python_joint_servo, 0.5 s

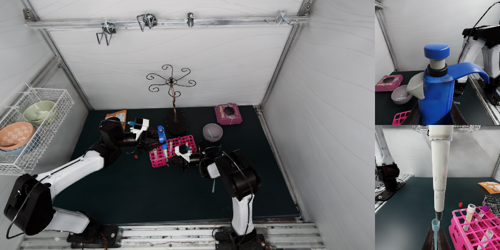R joints 25 113 43 61 -71 -8, 288 5 129, -11 99 -6, 99 11 1, 7. L joints -24 82 54 25 61 6, 293 18 304, 10 -100 -2, -99 -9 -5, 32. Camera -112 -110 876, 64 5 -77, 6 -100 -1
right.servo_j([0.432, 1.966, 0.755, 1.070, -1.234, -0.143])
right.gripper.move(0.007)
left.servo_j([-0.416, 1.438, 0.937, 0.445, 1.057, 0.104])
left.gripper.move(0.032)

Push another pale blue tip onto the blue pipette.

right.servo_j([0.434, 1.933, 0.759, 1.028, -1.210, -0.139])
right.gripper.move(0.000)
left.gripper.move(0.000)
